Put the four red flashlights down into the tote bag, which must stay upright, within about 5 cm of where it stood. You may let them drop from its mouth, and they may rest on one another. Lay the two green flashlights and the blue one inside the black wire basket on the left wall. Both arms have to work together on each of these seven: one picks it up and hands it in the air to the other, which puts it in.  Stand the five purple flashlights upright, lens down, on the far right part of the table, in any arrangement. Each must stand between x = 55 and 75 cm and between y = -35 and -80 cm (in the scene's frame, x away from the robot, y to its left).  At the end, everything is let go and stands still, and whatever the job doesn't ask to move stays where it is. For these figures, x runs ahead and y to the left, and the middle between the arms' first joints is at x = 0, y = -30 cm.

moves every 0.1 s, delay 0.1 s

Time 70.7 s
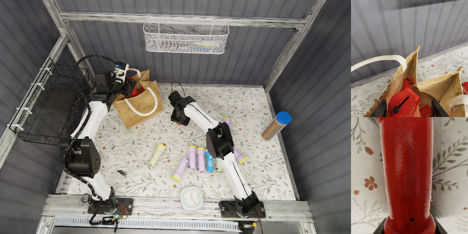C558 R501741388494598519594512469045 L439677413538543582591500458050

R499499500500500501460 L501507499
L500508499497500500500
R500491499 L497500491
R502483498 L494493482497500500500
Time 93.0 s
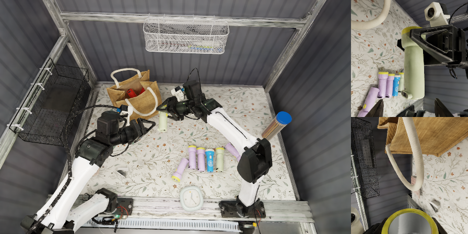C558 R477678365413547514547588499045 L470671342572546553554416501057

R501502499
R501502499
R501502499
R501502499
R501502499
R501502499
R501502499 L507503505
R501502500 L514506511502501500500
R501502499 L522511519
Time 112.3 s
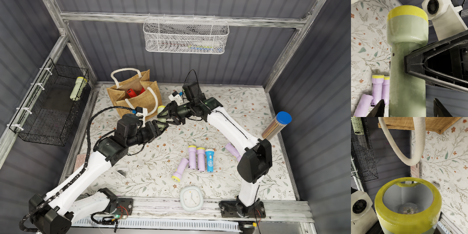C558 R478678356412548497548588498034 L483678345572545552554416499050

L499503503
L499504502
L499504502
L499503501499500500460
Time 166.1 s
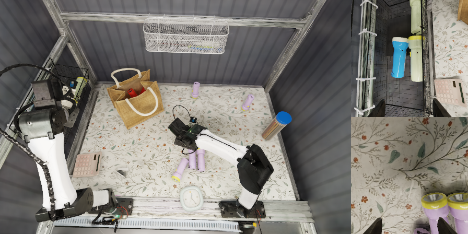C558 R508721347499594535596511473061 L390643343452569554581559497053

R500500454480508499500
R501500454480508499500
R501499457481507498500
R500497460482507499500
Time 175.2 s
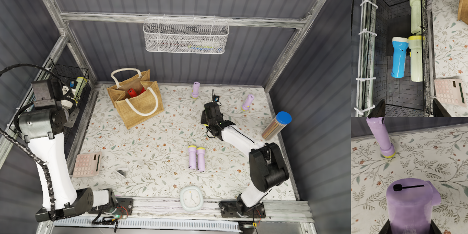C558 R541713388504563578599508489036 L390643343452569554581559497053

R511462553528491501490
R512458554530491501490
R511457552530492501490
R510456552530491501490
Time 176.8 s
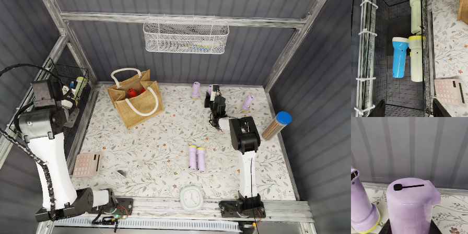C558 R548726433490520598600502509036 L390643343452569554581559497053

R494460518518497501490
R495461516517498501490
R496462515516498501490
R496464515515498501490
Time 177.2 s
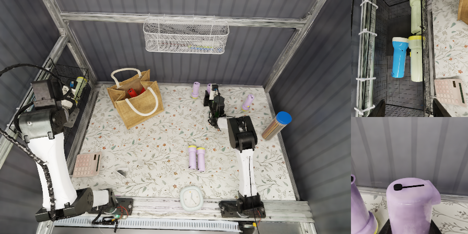C558 R547726437490515598599501510036 L390643343452569554581559497053

R496465514515498500490
R496466512514497500490
R497466510513497500490
R497466508512498500490
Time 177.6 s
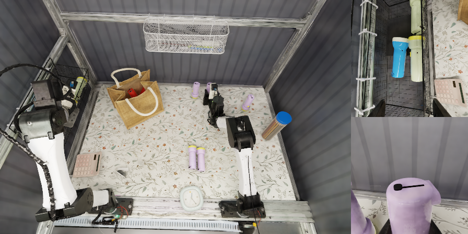C558 R547726439490511599599501510036 L390643343452569554581559497053

R497466507511498501490
R498466507511498501490
R498466507511498501490
R498466507511498501490
R498468506510498501490
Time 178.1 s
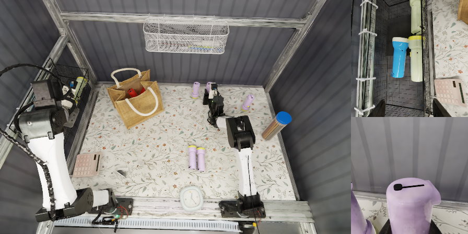C558 R547725440489510599599500511036 L390643343452569554581559497053

R500474504509499500490
R500483502506499500490
R500490500503500500490
R500494500
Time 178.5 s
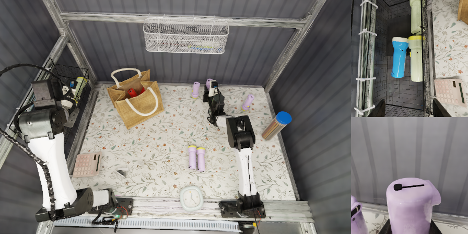C558 R546719441487502599599499513036 L390643343452569554581559497053

R501496500
R501497500
R501497500
R501497500
R501497500
R501497500
R501497500
R501498500
R501498500
R500498500
R500498500
R500502500
R500507500
R500513500
R500518500
R500522500
R500526500
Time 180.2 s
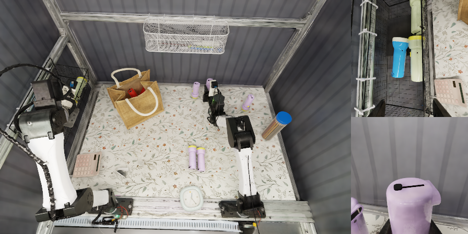C558 R546718441487501599599499513036 L390643343452569554581559497053

R500529500
R500530500
R500526500
R500522500
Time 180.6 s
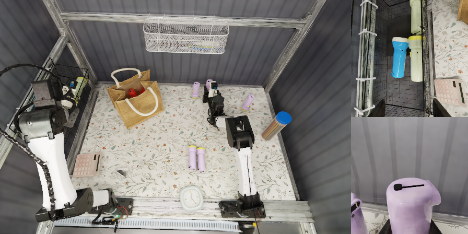C558 R546721441487501599599499513036 L390643343452569554581559497053

R500519500499500500523
R500520500499500500523
R500521499499500500521
R500524499
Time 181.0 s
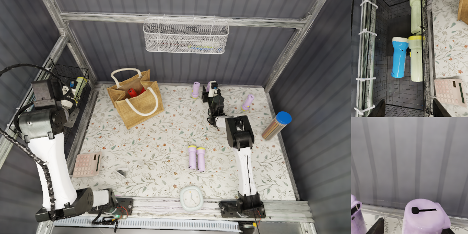C558 R546719441487499599599499513057 L390643343452569554581559497053

R500526498496500499500
R500521499496500499500
R501509491
R503500483
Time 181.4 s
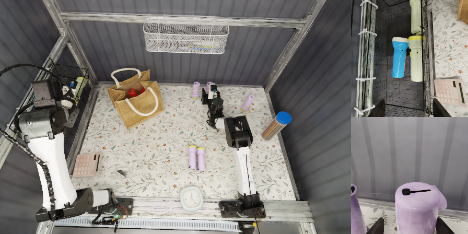C558 R546725441487501599599499513057 L390643343452569554581559497053

R504497469498500500500
R504486460499500500500
R502466471503500501500
R497453472505501501500
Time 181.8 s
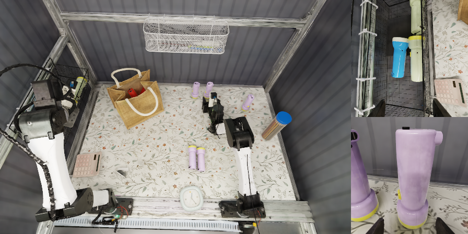C558 R547735431487511599599499513057 L390643343452569554581559497053

R493456468504501501500
R491468461500501500500
R490474459497502499500
R491477459495503499500
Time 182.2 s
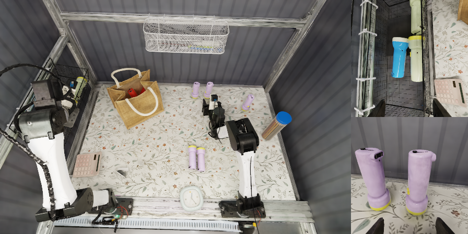C558 R545728420488512599599499512057 L390643343452569554581559497053

R491478457494504498500
R495482470496503499500
R496488468494504499493
R497493464491504499493
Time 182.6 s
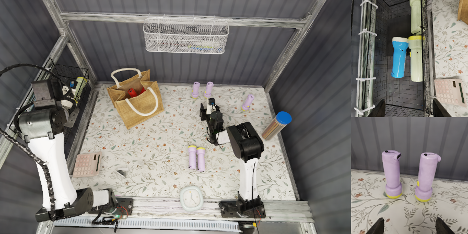C558 R541722409489515598599497511056 L390643343452569554581559497053

R496495454488505498495
R494491466492503499500
R495491466492504499495
R498497462490505498495
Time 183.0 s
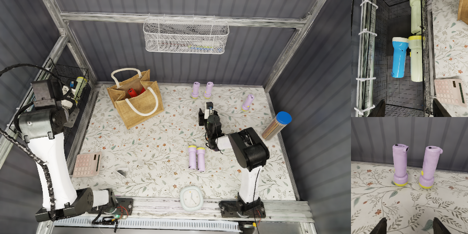C558 R537720399491523597599497510050 L390643343452569554581559497053

R499500452487505497500
R498497463491504498500
R499498464491504498500
R501503460489505497500
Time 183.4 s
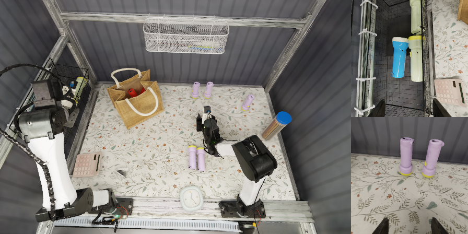C558 R533718388493530595600496508046 L390643343452569554581559497053

R500504451487506497500
R500501461490505498500
R502503462490506497500
R503509459487506496500
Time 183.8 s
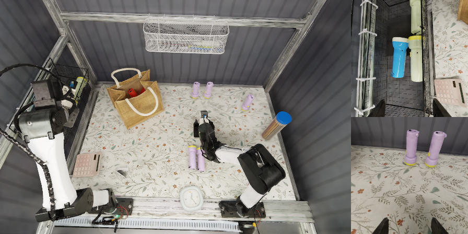C558 R529717378495538593600496507046 L390643343452569554581559497053

R502510450485506495500
R503507460489505496500
R506508460489506495500
R506511458487507495500
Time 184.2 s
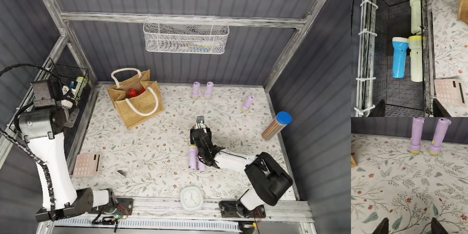C558 R525717367497546589600495506046 L390643343452569554581559497053

R503509451486507494500
R503503463490506496500
R505500465491508496500
R506500462490508496500
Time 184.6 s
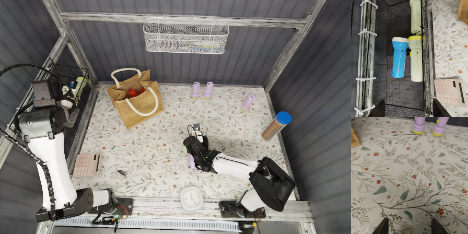C558 R521721355500557582600492505046 L390643343452569554581559497053

R502500454489508495500
R505498464491507496500
R509499464491508495500
R511501464491508494500
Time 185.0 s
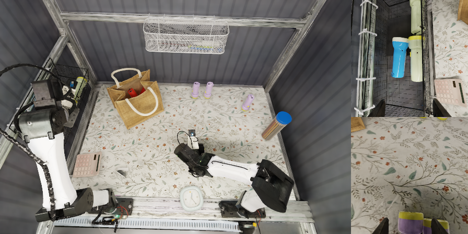C558 R516721344502564576600492504046 L390643343452569554581559497053

R509501461491507493500
R508502464491506493500
R515503477494506493500
R516503481495506493500
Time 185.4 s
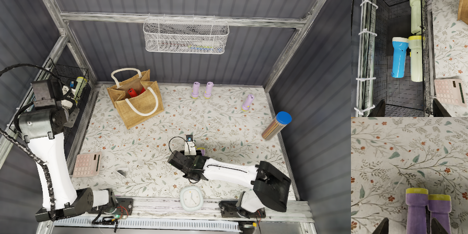C558 R513721334505570571600492501046 L390643343452569554581559497053

R515502482495505493500
R510501481495504494500
R509500482496503494500
R511501484496503494500
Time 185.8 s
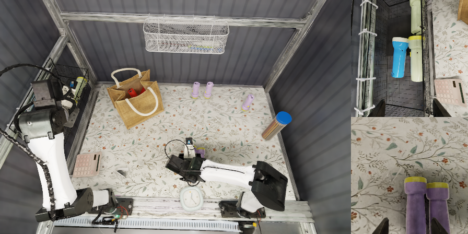C558 R513721330508573568600490498046 L390643343452569554581559497053

R511501485496502494500
R511501486496502494500
R510500486496502494500
R510500488496502495500
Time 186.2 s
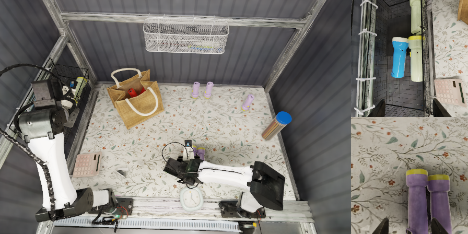C558 R512722327509575566599490497046 L390643343452569554581559497053

R512500491497502495500
R513499493498501495500
R513499494498501494500
R512499495499500494500
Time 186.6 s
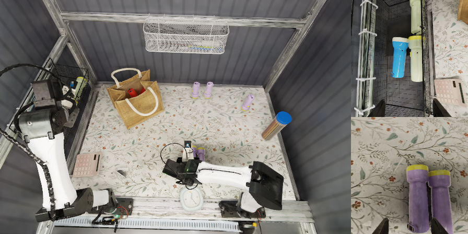C558 R512722326510576564599490496046 L390643343452569554581559497053

R512498495499500495500
R510498496499500495500
R509498497500500496500
R506498498
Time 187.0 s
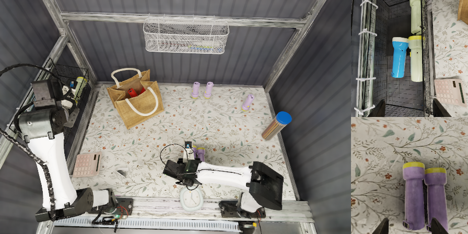C558 R513722324513576563599486497046 L390643343452569554581559497053

R503497500
R501497501
R500497502
R500497502
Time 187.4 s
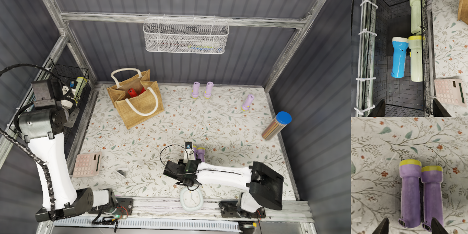C558 R515723324514577563599484497046 L390643343452569554581559497053

R500497502
R500498501
R500499501
hold
hold
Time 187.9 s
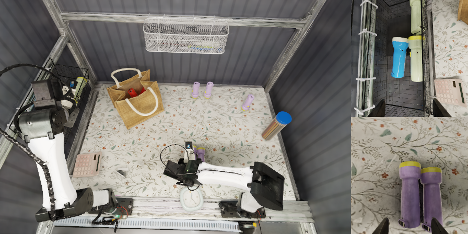C558 R515722324514576564599485497046 L390643343452569554581559497053

hold
R501507502
R501513504
R503523506
R505530507499498500500
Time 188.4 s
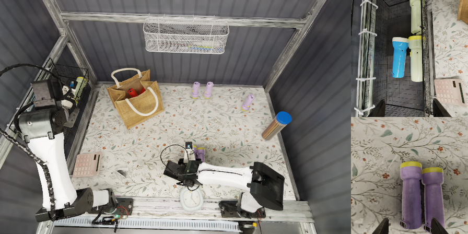C558 R514723324513576564599486497046 L390643343452569554581559497053

R505534510
R503536510
R499534509499497500500
R499533508498497500500
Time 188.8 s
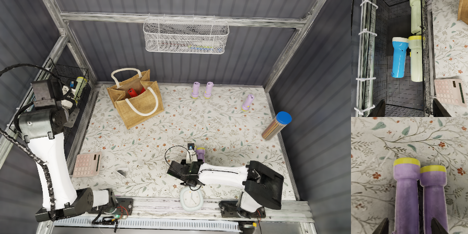C558 R517731326513575564599485497046 L390643343452569554581559497053

R499528507498498500500
R498524506
R498518503
R499515500497498499500
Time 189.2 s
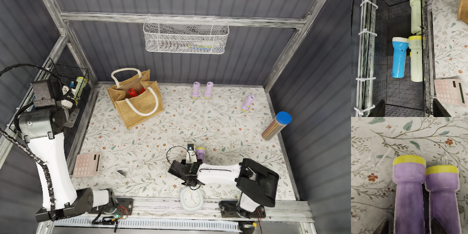C558 R517736329512575565599486498046 L390643343452569554581559497053

R501512499497498499500
R502512498497499498500
R503513498496499498500
R503512498496499498500
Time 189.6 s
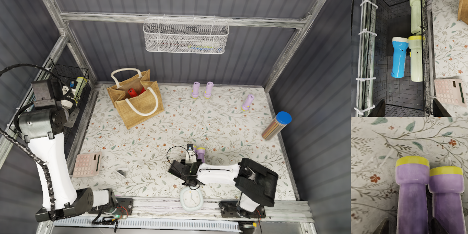C558 R517737329511574566599486498046 L390643343452569554581559497053

R503511498497499498500
R502507498498499499460
R500503499499500500460
R500501500499500500464
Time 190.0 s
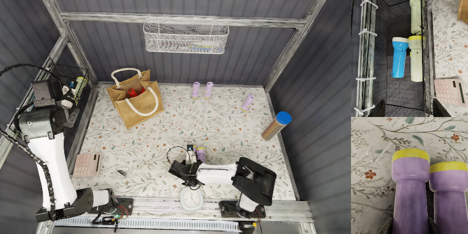C558 R517739329512576564599485499036 L390643343452569554581559497053

R500501499499500500464
R500501499499500500464
R499493497
R498485495
R495467490
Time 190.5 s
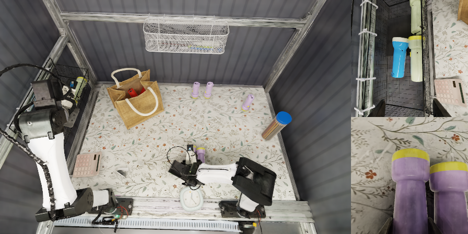C558 R517739329512576564599485500036 L390643343452569554581559497053

R493450486
R491435486
R494429487502500501490
R506442496499497495490
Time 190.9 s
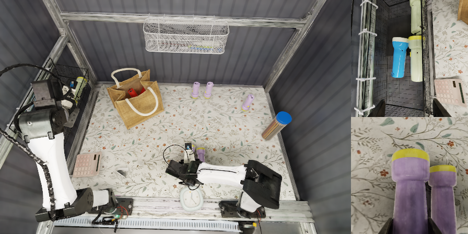C558 R514728326510577562599486501036 L390643343452569554581559497053

R516455504497494490490
R525472515494490485490
R529480525492487483490
R528484531491483482490
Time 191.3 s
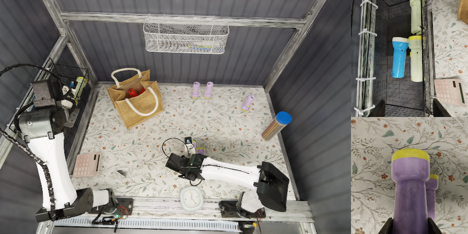C558 R517718328514580558597479506036 L390643343452569554581559497053

R523484533490480483490
R519483534490478484490
R518484535490477484490
R518488535490477482490
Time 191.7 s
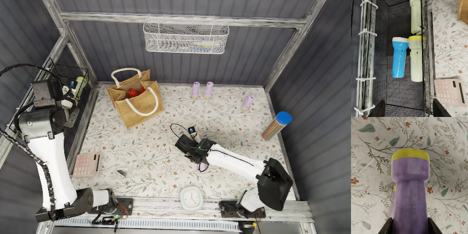C558 R527716338520584550591465522036 L390643343452569554581559497053

R519492535489477481490
R519493535488477481490
R520491535488477482490
R520490535489477482490
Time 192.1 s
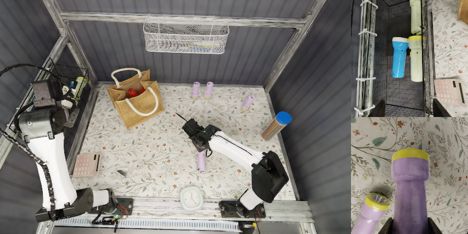C558 R536716349527587542578455543036 L390643343452569554581559497053

R521490535489477482490
R522490535489478481490
R523491535488478481490
R523490536489478481490
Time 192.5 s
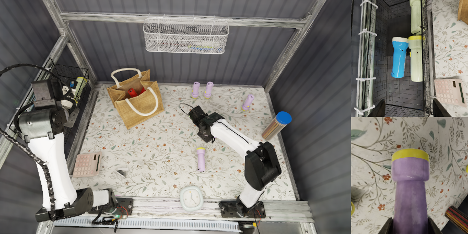C558 R543717361533587536561451563036 L390643343452569554581559497053

R525489536489479480490
R526489536489479479490
R527489536489479479490
R528489535488479478490
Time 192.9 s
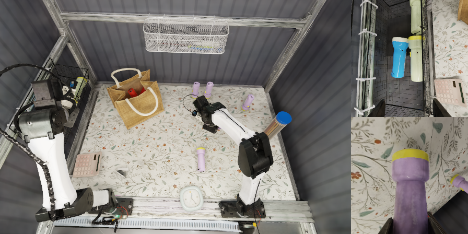C558 R551717373540586532540452578036 L390643343452569554581559497053

R528488535488480478490
R528488535488480478490
R528488534488480478490
R529488533487480478490
